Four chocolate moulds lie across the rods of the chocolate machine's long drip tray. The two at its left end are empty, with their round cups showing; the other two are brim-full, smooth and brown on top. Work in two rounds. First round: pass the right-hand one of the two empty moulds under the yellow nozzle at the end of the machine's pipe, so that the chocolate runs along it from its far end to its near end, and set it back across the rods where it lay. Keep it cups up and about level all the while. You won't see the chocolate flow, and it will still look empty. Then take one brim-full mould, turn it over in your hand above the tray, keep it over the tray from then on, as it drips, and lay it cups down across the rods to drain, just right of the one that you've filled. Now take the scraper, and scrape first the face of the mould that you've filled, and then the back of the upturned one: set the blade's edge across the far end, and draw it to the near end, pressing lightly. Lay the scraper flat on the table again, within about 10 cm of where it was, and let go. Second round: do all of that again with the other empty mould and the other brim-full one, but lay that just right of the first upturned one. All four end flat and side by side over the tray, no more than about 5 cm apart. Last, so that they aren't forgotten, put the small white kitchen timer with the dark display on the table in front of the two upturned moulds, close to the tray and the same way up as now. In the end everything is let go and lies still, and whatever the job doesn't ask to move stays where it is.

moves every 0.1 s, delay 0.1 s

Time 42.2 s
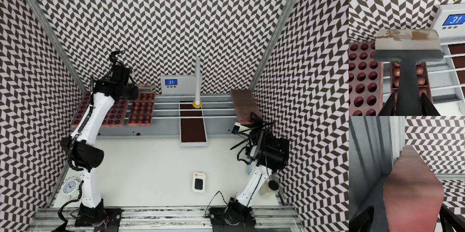C551 R607690397501499600502400499085 L443647406511571569599496488034

L499509501
hold
L500495499
L500494499
L500494499
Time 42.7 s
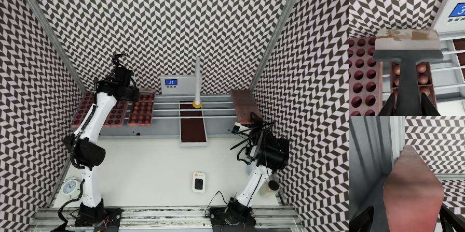C551 R607690397501499600502400499085 L442652407510575566599497488034

L500494499
L500494499
L500494499
L500494499
L500494499
L500495500
L500499501500500499490
L500504502499500500490
L501515504496500500490
L501525506494500501490
L501533508492500501490
L501541509490500501490
L501543508489500501490
L501540505489500501490
L501528494489500501490
L500519485489500501490
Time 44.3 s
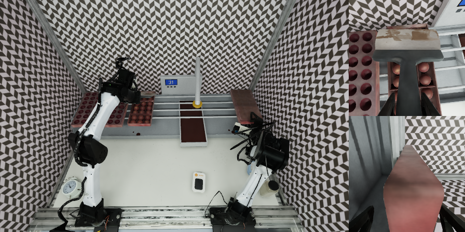C551 R607690397501499600502400499085 L442660408509579561599497488034

L500514474488500501490
L501513464486500501490
L499513451485500502490
L499513442485500502490
L500513438486500502490
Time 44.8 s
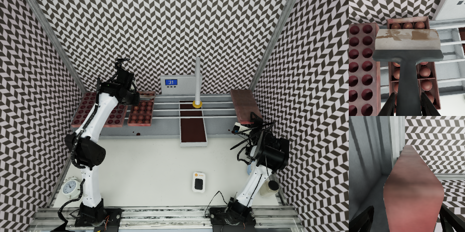C551 R607690397501499600502400499085 L442659402509581558599497489034

L501514440487500502490
L500514444488499502490
L499515445489499502490
L498515445489498502490
L498514445490498502490
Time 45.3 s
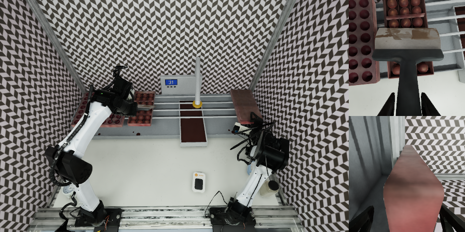C551 R607690397501499600502400499085 L442657382510584553599496488034

L498514445490498502490
L497515446491498502490
L496515445491498502490
L496514446492497503490
L495507447495497502490
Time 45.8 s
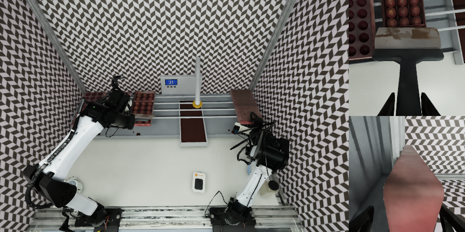C551 R607690397501499600502400499085 L443656363511585551599495487034

L494500448498497502490
L496488448503497502490
L498479449507498502490
L512485447508500502490
L521497446506501503490
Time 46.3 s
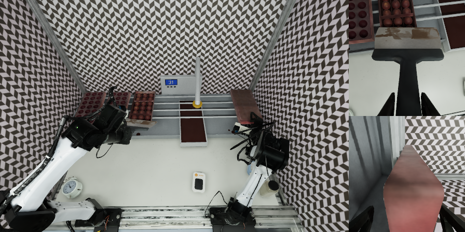C551 R607690397501499600502400499085 L446648342516580558598493482034

L534522455505501505490
L540540468506500506490
L541558485509497505490
L544564496514496502490
L542568498518496499490
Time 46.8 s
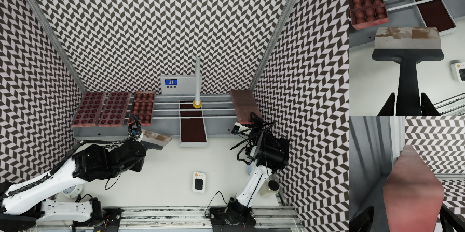C551 R607690397501499600502400499085 L462658323523575561595496468034

L541569495520498496490
L532569487521500492490
L522567483523500489490
L509563482522500488490
L502558483521499487490
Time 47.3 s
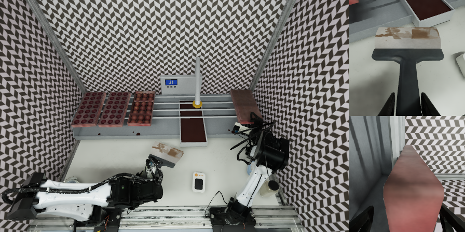C551 R607690397501499600502400499085 L473690314530562572592502460034

L499549491516497487490
L499543498513496489490
L501533504509495490490
L501529505507495493490
L500522505506495494490
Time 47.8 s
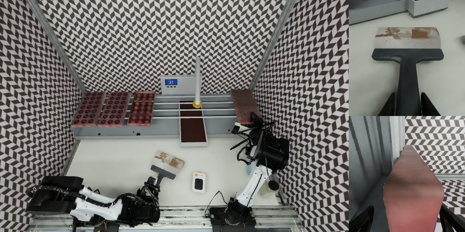C551 R607690397501499600502400499085 L473712309537550578591499458034

L497519505505496497490
L494514505505496499490
L491512504505497501490
L489511503504497503490
L487511504504498505490
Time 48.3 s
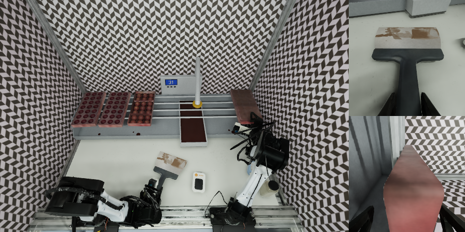C551 R607690397501499600502400499085 L476717309540545580591492459034

L486510503503498507490
L485510503503498507490
L485510503503498508490
L485510503503498508490
L486510503503498508490
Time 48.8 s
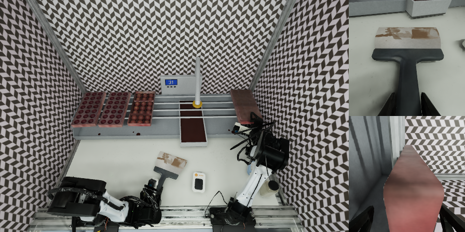C551 R607690397501499600502400499085 L476717309540544580591491460034

L488508502502499506490
L492505501501499504490
L495503500
L499502499
L500502499
